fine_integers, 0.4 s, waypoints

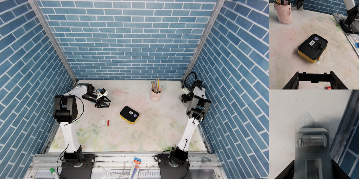R 485 -532 28, 27 1 -96, 30 -95 7, 62. L 364 149 146, -13 -90 -42, -98 5 20, 52. Camera -135 -42 899, 65 -1 -76, -1 -100 1
48505,-53164,2839,30461,4882,4166,6160,36356,14853,14582,15340,-14151,7541,5157

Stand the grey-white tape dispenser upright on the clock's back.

47478,-52152,6410,30453,4871,4095,3996,36332,14852,14631,15301,-14070,7618,4714
